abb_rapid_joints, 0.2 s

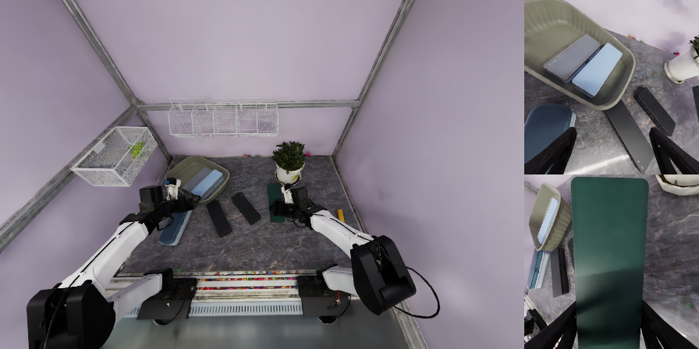R joints 19 78 39 -12 -21 25, 306 -139 94, 45 52 -72, 16 -85 -51, 68. L joints 5 65 39 -18 21 -9, 327 268 153, 70 -31 -65, -8 -93 36, 89. Camera -54 -63 794, 63 -1 -77, -2 -100 0
T_ROB_R: MoveAbsJ [19.3,78.4,39.1,-11.5,-21.4,24.8], vmax, fine, tool0;
T_ROB_R: g_MoveTo 67.7;
T_ROB_L: MoveAbsJ [4.8,64.6,39.2,-18.3,21.1,-8.8], vmax, fine, tool0;
T_ROB_L: g_MoveTo 88.6;

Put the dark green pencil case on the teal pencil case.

T_ROB_R: MoveAbsJ [20.1,84.6,38.3,10.8,-36.9,45.4], vmax, fine, tool0;
T_ROB_R: g_MoveTo 26.4;
T_ROB_L: MoveAbsJ [1.2,73.2,37.3,4.2,37.5,-33.9], vmax, fine, tool0;
T_ROB_L: g_MoveTo 89.4;
